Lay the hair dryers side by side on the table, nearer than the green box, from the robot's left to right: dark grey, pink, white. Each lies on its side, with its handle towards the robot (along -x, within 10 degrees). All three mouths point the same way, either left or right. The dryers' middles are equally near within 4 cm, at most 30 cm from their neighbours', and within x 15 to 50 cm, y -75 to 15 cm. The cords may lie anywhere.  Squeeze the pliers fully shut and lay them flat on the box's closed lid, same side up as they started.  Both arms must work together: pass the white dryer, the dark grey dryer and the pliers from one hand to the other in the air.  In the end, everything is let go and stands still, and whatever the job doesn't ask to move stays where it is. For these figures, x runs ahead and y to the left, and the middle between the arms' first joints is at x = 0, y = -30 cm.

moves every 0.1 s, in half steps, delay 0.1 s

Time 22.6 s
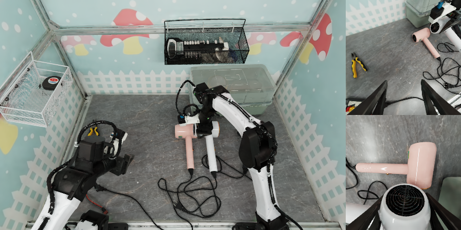C552 R531700388481598501494498600071 L455673344532568566590502456064

R582528519493490488490 L506496501
R571542527492490489490 L504498500
R551542518489490490490 L502498501
R541560515487492489490
R528564511487494489490
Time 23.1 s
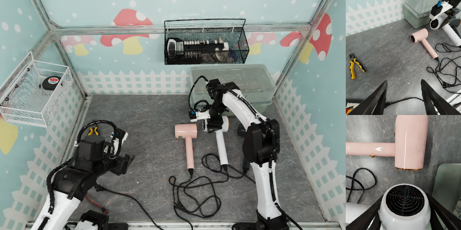C552 R543703396483598503493496600071 L456673344533567566589500455064

R523556507489494490490
R521556503491494491490
R521552499493496492490
R521550499493496492490
R522552495491498491490
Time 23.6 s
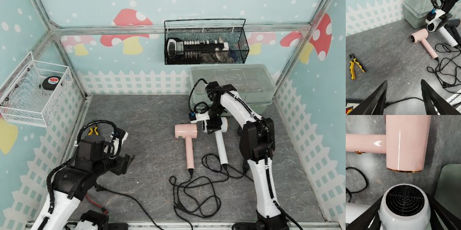C552 R543709400483599502490496599071 L456673344533567566589500454064

R525556490489498490490
R525556485488498492490
R526554483488498492490
R527552482488498492490
R524546483488498492490
